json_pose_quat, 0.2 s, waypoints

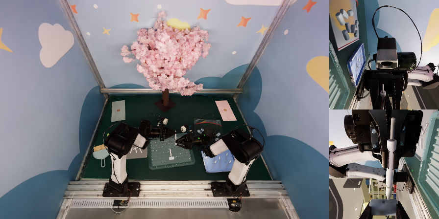R 221 -12 142, -11 99 -1, -1 -1 -100, 30. L 289 5 136, -1 -100 0, 2 0 100, 4. Camera -128 66 883, 63 0 -77, 0 -100 0
{"right": {"position": [0.221, -0.012, 0.142], "rotation": [0.703, -0.709, -0.033, 0.043], "gripper": 0.030}, "left": {"position": [0.289, 0.005, 0.136], "rotation": [0.705, 0.709, 0.003, -0.012], "gripper": 0.004}}

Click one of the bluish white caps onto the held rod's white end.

{"right": {"position": [0.222, -0.013, 0.138], "rotation": [0.700, -0.712, -0.023, 0.045], "gripper": 0.025}, "left": {"gripper": 0.001}}
